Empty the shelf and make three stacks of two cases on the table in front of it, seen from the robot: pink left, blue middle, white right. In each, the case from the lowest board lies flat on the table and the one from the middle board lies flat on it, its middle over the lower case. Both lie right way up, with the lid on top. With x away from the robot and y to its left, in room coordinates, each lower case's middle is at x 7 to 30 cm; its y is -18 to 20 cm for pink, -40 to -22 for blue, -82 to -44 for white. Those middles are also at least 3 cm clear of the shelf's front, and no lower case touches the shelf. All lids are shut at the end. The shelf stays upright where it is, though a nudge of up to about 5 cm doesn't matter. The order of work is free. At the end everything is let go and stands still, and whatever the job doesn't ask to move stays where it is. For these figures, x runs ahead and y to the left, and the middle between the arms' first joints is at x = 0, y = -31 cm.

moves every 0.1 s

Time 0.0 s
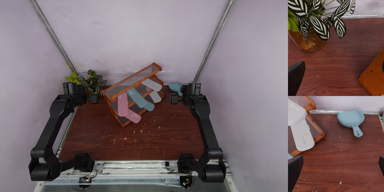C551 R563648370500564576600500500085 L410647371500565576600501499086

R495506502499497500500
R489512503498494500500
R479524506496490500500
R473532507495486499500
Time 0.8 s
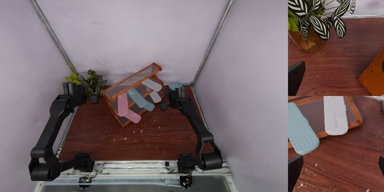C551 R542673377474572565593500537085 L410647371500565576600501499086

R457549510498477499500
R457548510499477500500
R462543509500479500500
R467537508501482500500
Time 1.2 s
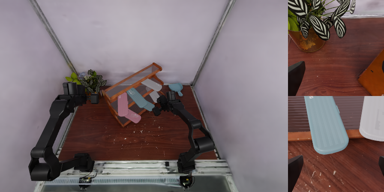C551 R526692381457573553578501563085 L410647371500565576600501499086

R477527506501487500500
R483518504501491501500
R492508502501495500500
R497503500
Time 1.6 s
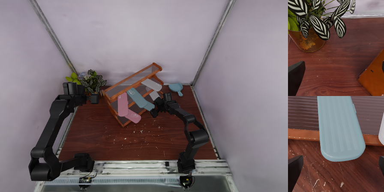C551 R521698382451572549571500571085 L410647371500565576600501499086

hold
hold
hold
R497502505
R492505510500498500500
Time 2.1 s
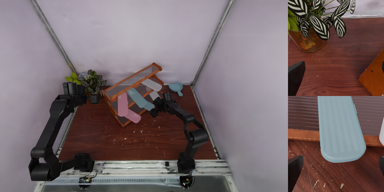C551 R520699383451572549570500571085 L410647371500565576600501499086

R485511518500496501500
R480516523501495501500
R479518520500496500500
R481517516
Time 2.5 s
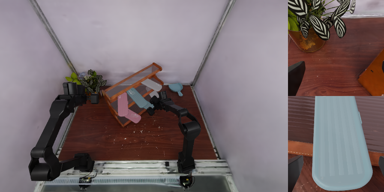C551 R513705391448572546566500575085 L410647371500565576600501499086

R484514513
R487510511
R490509509
R490507508
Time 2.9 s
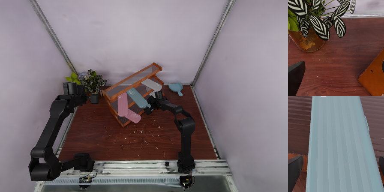C551 R508710395448572545566500575085 L410647371500565576600501499086

R494504505500500500460
R498502501500500500460
R500500501500499500460
R500500501500500500460
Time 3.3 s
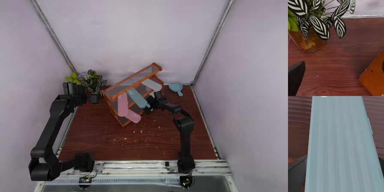C551 R507711396448572545566500575071 L410647371500565576600501499086

R500500500500500500460
R500500500500500500460
hold
hold
R504495496
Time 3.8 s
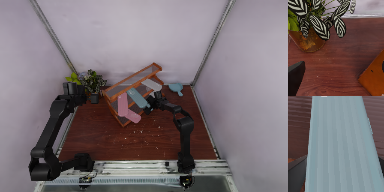C551 R507711396448572545566500575071 L410647371500565576600501499086

R507489493
R513484484499502502490
R515478479499503503490
R514477465498504500490
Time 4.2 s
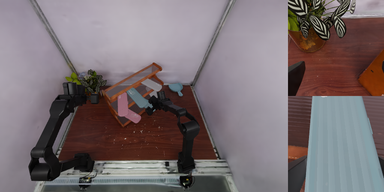C551 R512703389448572546568502574071 L410647371500565576600501499086

R511476455497505498490
R507479444497506497490
R506481440499507496490
R503483437502506499490
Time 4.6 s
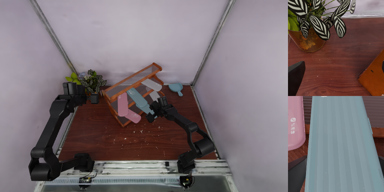C551 R514694367454574549573500568071 L410647371500565576600501499086

R502484437505506502490
R501490436505505503490
R501495435504505503490
R501504441501503501490
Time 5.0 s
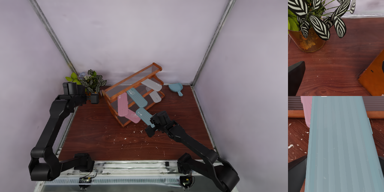C551 R514690341455570556578499563071 L410647371500565576600501499086

R501511447498502499490
R500520455493502495490
R497526458489500491490
R489529465493499495490
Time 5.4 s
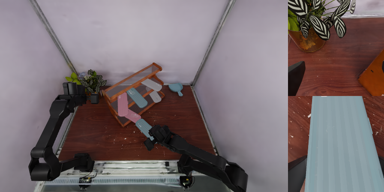C551 R513698323461578550578499562071 L410647371500565576600501499086

R480528470499497501490
R482523479502498504490
R486515486502499504490
R493507494
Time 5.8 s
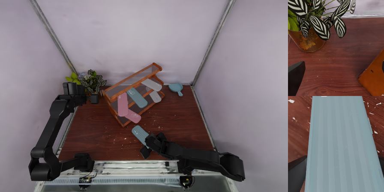C551 R506706315457575550577501564071 L410647371500565576600501499086

R498503498
hold
hold
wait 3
R500507499500499500490
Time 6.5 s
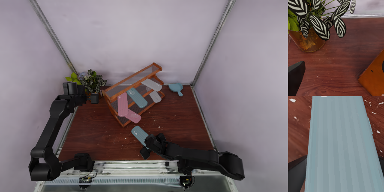C551 R506706315457575550577501564071 L410647371500565576600501499086

R498513498499499500490
R499519498
R500520499
R500519500
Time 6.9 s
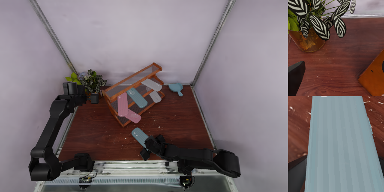C551 R506713315457575549576502565071 L410647371500565576600501499086

R500515500
R500509500500499500516
R501504500500500500516
R501502499500500500515
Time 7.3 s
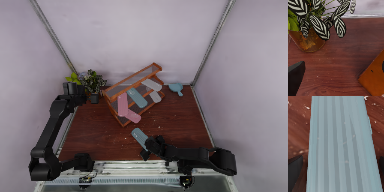C551 R506716315456575549576502565087 L410647371500565576600501499086

hold
hold
hold
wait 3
R501495498
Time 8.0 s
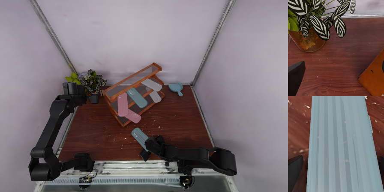C551 R506716314456575549576502565085 L410647371500565576600501499086

R504491496
R506484494
R508479494
R505471505500500499500
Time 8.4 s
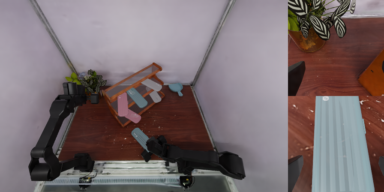C551 R508709313456575549576502565085 L410647371500565576600501499086

R502468516499501499500
R499462532499502499500
R497460542499502498500
R495457548
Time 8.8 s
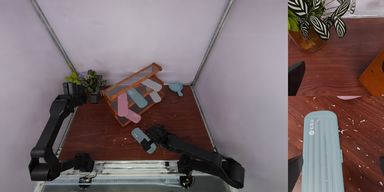C551 R508694326459577550578501562085 L410647371500565576600501499086

R494458549500501499500
R494458550
R494457550500501499500
R494459549
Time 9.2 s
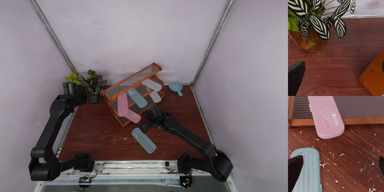C551 R506677347461577550579500561085 L410647371500565576600501499086

R494459549501501500500
R495464544
R496467538
R496477527
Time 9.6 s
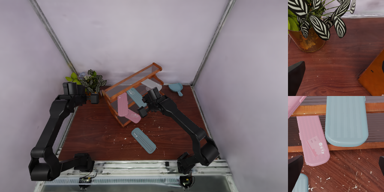C551 R504664364462577551580500560085 L410647371500565576600501499086

R497484519501500501500
R499493509
R500499502
hold
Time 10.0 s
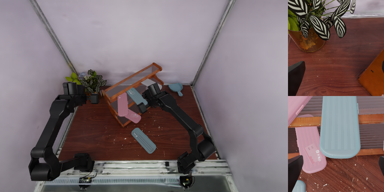C551 R504661367461576552580500560085 L410647371500565576600501499086

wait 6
R496504504
R493510508
R489518516
R486524522
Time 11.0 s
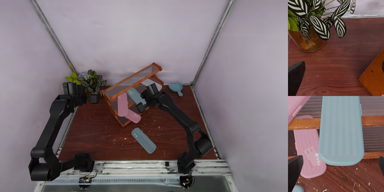C551 R501666371461576551580500560085 L410647371500565576600501499086

R485524522
R486521520
R488515516
R491512513
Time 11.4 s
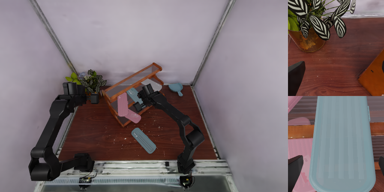C551 R496675378461577551579500561085 L410647371500565576600501499086

R492510511
R492508510
R496504506500501500460
R499502502500501500460
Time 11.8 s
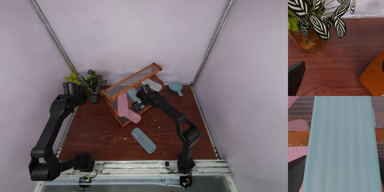C551 R493678381461577551580500560072 L410647371500565576600501499086

R500500500500500500460
R501500501500500500460
R501499502500501500460
R501499501500501500460
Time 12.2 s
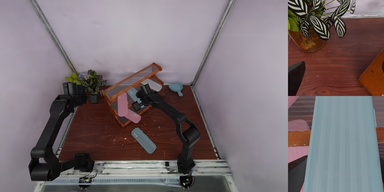C551 R493677381461577551580500560071 L410647371500565576600501499086

hold
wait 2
R504495496
R508490491
R516488479501501500490
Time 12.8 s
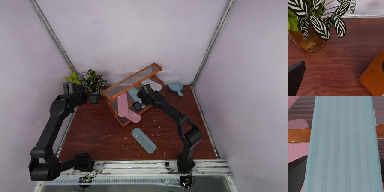C551 R496675379462577551580500560071 L410647371500565576600501499086

R521489468502502500490
R521497451502500501490
R519503439502499502490
R517510433503497502490
